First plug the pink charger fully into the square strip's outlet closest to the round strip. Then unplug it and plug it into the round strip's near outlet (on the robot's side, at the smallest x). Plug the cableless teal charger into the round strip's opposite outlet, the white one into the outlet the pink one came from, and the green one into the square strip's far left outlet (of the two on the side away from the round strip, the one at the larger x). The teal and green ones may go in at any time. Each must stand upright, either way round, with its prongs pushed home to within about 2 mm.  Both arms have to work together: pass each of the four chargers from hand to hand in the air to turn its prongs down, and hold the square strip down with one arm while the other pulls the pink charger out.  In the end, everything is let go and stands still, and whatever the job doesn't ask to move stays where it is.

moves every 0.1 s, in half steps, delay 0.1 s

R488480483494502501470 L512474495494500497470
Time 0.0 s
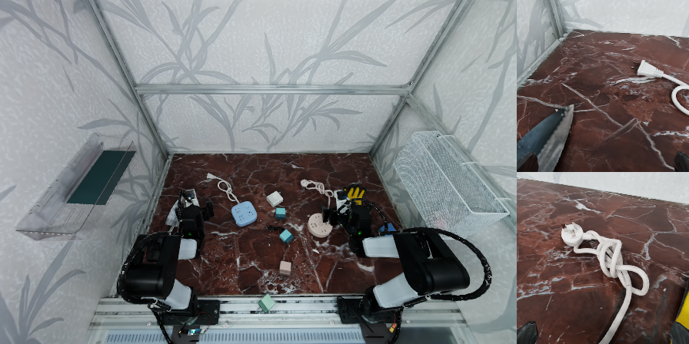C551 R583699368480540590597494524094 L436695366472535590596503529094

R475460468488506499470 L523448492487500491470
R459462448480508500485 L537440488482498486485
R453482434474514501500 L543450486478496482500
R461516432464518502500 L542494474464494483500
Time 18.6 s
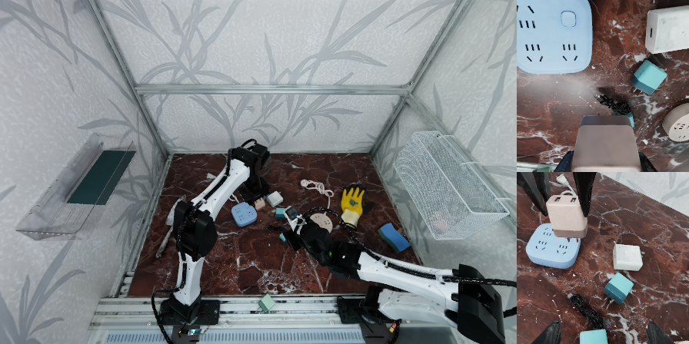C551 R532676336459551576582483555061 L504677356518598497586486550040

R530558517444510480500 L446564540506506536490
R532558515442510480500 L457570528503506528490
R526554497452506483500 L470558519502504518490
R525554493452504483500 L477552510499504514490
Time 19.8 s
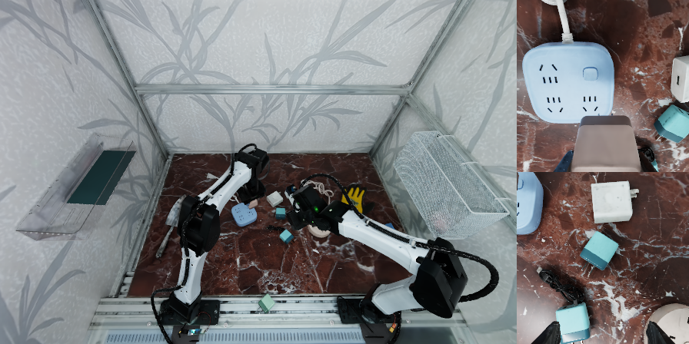C551 R539685347477585547587497549061 L497688362503600502588496547040

R519532490473504489500 L488518497497500506490
R517528488475504490500 L492508497
R515526484479502492500
R512524481483500492500 L502496502
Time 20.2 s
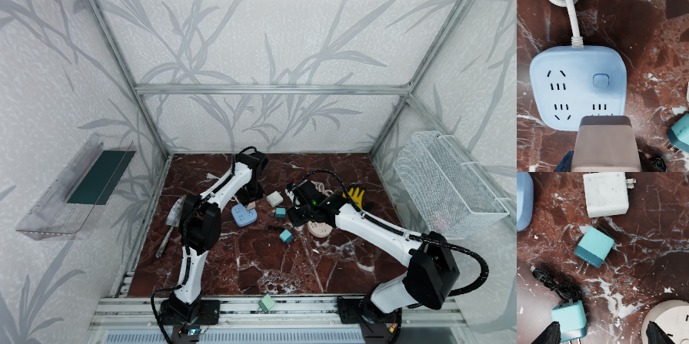C551 R540687348479589541588499547061 L495691361500600499589500546040

R508522481485500491500 L502496502
R508520483487500493500 L502496502
R507520485487500493500 L502496502
R507518485489500493500 L502496502
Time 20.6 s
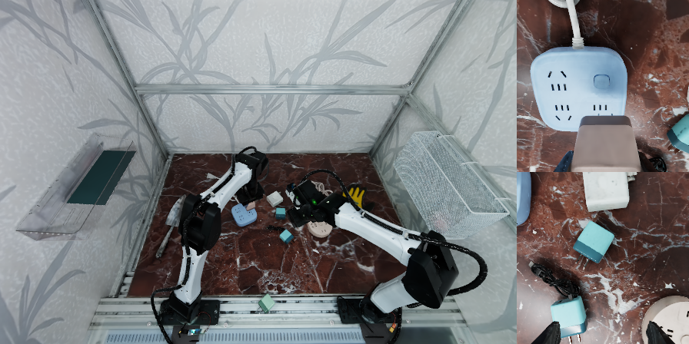C551 R541687347480590539588499547061 L495691362500600500589501546040

R505512489493502495500 L502496502
R503504494 L502496502
L502496502
L502496502
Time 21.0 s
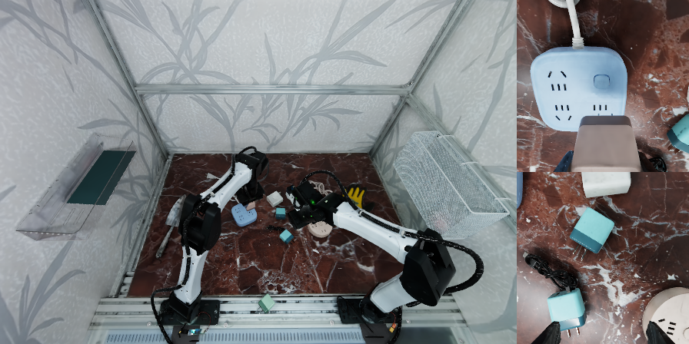C551 R542690346482592535588499547061 L495691362500600500589501546040

L502496502
L502496502
L502496502
L502496502
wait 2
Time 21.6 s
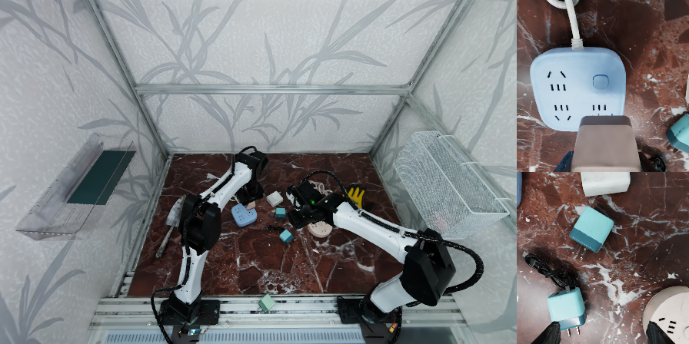C551 R542690346483592535589499546061 L495691362500600500589500546040

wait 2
L498504496
L495508492502500498490
L493514491
L493512487504500498490
L495504494506500497490
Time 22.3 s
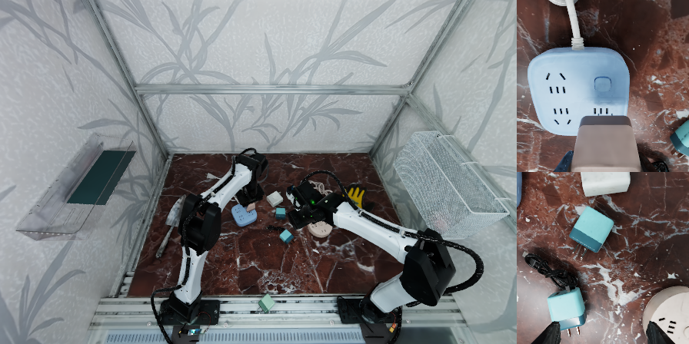C551 R542690346483592535589499546061 L495694361499600499589501546040

L498498498508500497490
L498494500506500497490
L496494498
L496492496
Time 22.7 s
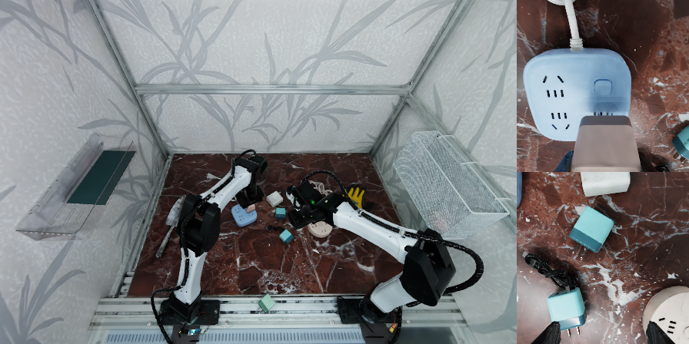C551 R542690346483592535589499546061 L495695361500600501589499546040

L495492494
L495492494
L495492494
L495494494
L496494496
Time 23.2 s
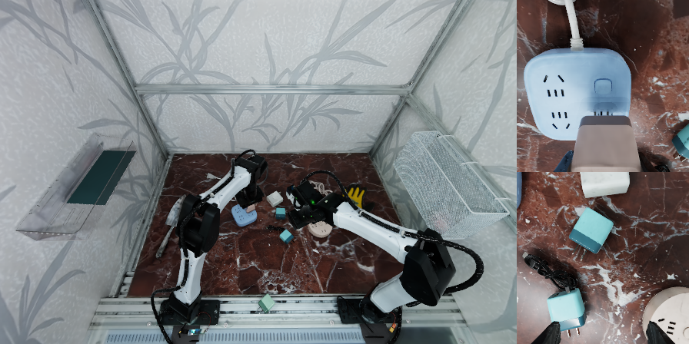C551 R542689346483592535589499546061 L495694361501600501589499546040

hold
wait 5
L500506500
L500512500498500500490
L500516500496500502490
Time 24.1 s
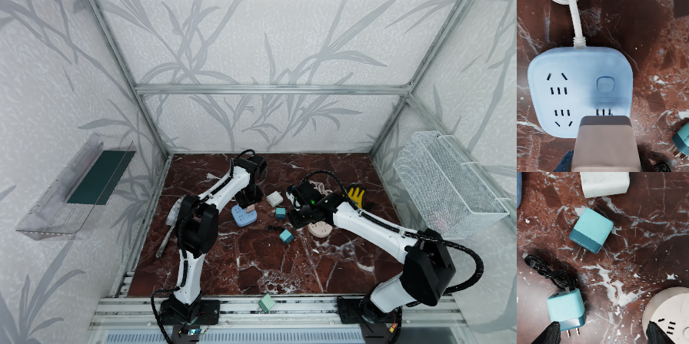C551 R542689346483592535589499546061 L495694360501600502589499546040

L500516500
L500520500494500503490
L500524500494500503490
L500522498494500503490
L500522500494500503490
L500522498494500503490
L500522498494500503490
L500522498494500503490
L500522498494500503490
L500520498494500503490
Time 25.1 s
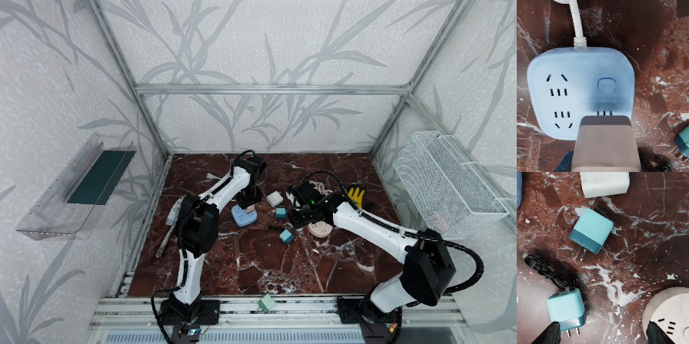C551 R542689346483592535589499546061 L494695360500600501589499547040

L500512500
hold
hold
L500496500
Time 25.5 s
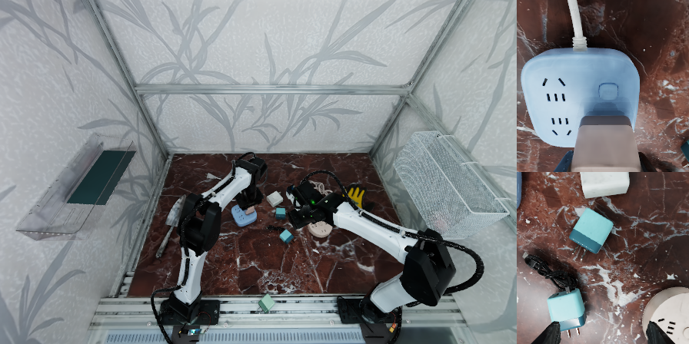C551 R542689346482592535589499546061 L494698360499600499589501547040

L500496500
L500496500
L500496500
L500496500
L500496500
L500496500
L500496500
L500506496498500502490
L499518492
L499528490496500504490
L499538486495500507490
L496542484493500507490
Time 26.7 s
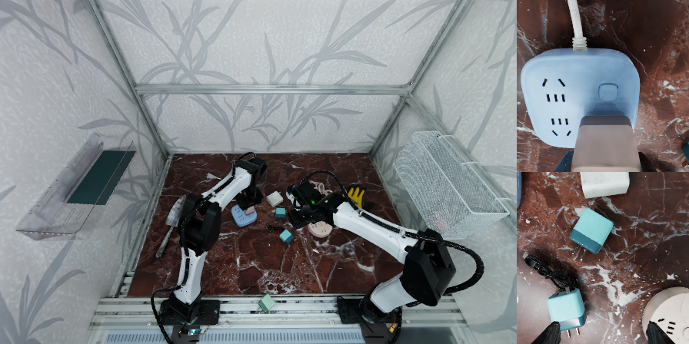C551 R542689346482592535589499546061 L494698360499600499589501547040

L496550480491500509490
L494554480491500509490
L494558479491500509490
L492556481491500509490
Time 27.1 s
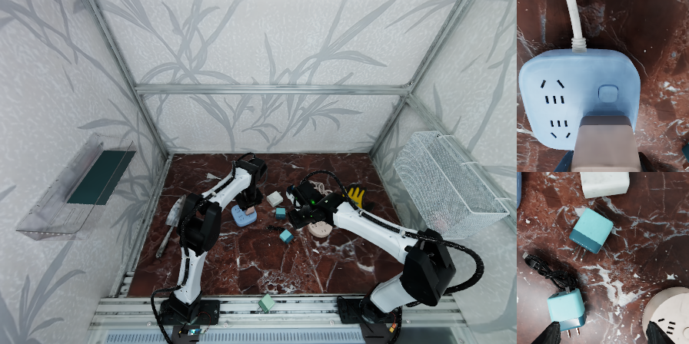C551 R542689346482592535589499546061 L494699360499600499589501547040

L492548483491500509490
L492548483491500509490
L492546483491500509490
L497524492499500506490
L502502502506500501490
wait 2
L502504500
L502504500
L502504500
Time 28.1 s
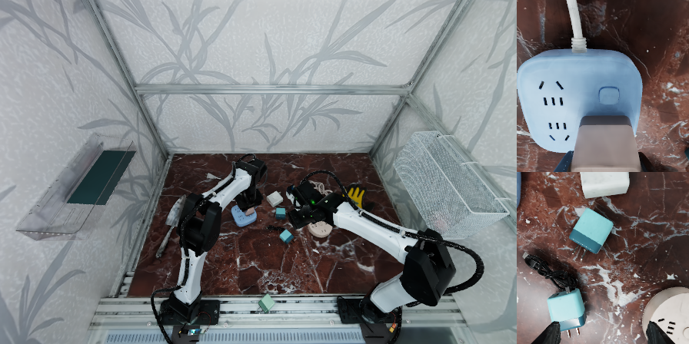C551 R542689346482592535589499546061 L494699360499600499589501546040

hold
hold
hold
hold
